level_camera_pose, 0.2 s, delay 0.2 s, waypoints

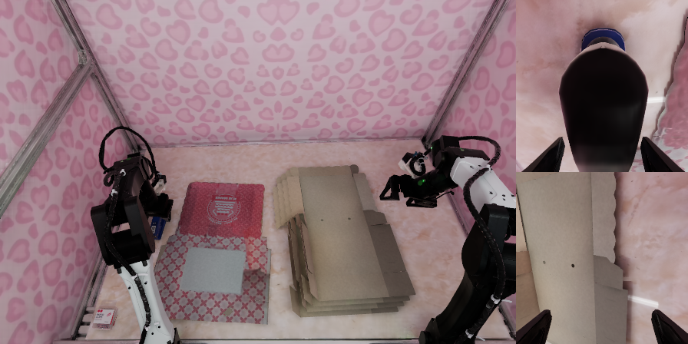R 370 772 506, -40 89 22, 91 41 2, 89. L -372 860 518, 1 100 -3, 100 -1 -8, 69. Camera 897, -4 78 63, 100 5 0
R592693377460589522591541502089 L407715380501600497600499492069

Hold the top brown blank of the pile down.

R593693377461589522592540502089 L410697380501600497600499492075
